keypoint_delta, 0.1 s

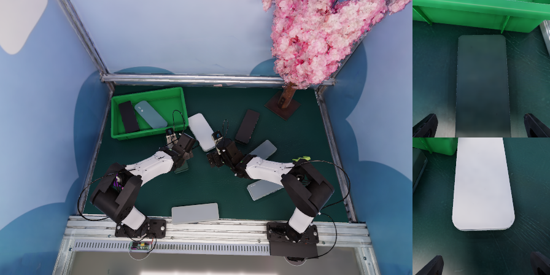R 52 932 420, -34 71 62, 88 0 48, 92. L -141 934 418, -18 81 55, 95 0 32, 91. Camera 989, 0 89 46, 100 0 0

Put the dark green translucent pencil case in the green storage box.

R500500500500500500500500500 L500505501505501500496501498
